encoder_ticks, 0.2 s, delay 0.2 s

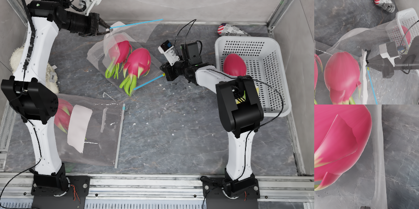R joints 19 124 78 -2 -29 -12, 480 -56 41, 40 65 -64, 72 -66 -22, 0. L joints -5 131 137 -68 49 1, 507 138 244, 25 -77 -59, -41 -63 65, 2. Camera -49 -31 909, 38 0 -92, 1 -100 1
2267,3458,2936,2031,1716,1908,0,1997,3536,3608,1273,2605,2054,2

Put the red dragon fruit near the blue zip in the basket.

2265,3467,2936,1990,1716,1906,0,2000,3541,3602,1268,2594,2054,0
